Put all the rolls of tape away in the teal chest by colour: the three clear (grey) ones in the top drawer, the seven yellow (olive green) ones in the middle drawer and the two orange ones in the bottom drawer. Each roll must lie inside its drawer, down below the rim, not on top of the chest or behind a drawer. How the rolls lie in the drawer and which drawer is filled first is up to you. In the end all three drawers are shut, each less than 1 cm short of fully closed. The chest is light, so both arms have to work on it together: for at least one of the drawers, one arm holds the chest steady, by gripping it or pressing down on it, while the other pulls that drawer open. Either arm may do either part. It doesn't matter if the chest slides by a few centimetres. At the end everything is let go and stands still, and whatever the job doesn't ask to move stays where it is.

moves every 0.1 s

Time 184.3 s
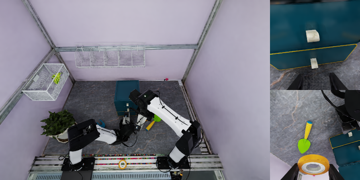C551 R519677341507599512410501543053 L484709356507541591600501492045

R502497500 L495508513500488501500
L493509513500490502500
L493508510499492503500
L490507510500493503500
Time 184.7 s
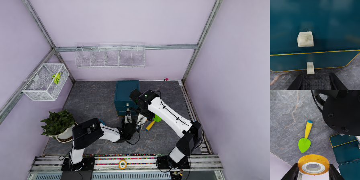C551 R520676341507599512410501543053 L486711359502541591600500498045

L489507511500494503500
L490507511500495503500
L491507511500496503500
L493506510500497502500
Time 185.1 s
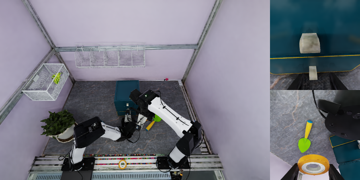C551 R520676341507599512410501543053 L485712361499542591600501501045

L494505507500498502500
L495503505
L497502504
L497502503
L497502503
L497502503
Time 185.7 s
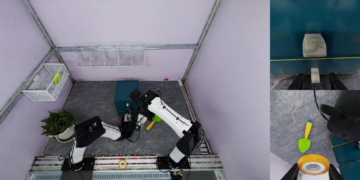C551 R520676341507599512410501543053 L484713362498542591600501502045

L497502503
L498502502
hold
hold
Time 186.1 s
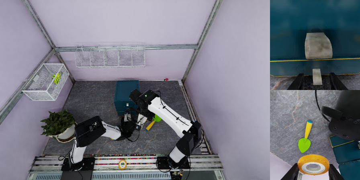C551 R520676341507599512410501543053 L483713363497542591600502502045

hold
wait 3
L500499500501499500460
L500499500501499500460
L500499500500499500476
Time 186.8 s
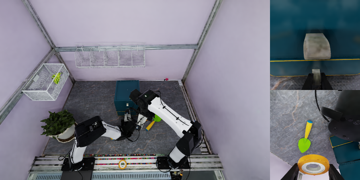C551 R520676341507599512410501543053 L483713363497542591600502502014

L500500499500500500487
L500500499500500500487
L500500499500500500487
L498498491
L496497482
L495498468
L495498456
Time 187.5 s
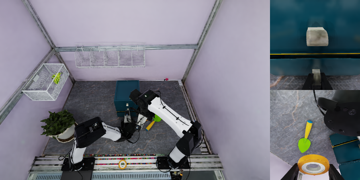C551 R520676341507599512410501543053 L483713359496541591600502503014

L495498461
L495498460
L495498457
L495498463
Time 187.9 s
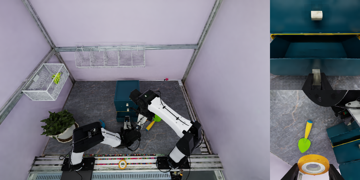C551 R520676341507599512410501543053 L483713347496540591600501504013

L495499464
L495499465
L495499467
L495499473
